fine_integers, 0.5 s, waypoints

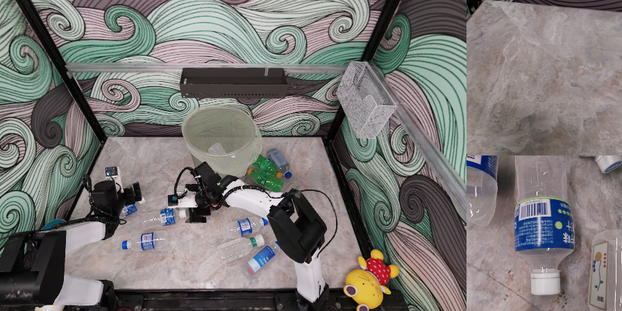R 291 89 110, 9 65 -76, 95 18 26, 91. L 384 335 112, 88 15 -46, 16 -99 -1, 94. Camera -128 -64 881, 65 -1 -76, -1 -100 1
29061,8908,11015,-16054,-21240,-8617,9091,38396,33499,11206,-25990,-2048,-15881,9407

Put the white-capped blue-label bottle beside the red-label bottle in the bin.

28470,9240,11441,-15650,-21341,-8663,9128,38400,33512,11214,-25982,-2054,-15882,9420
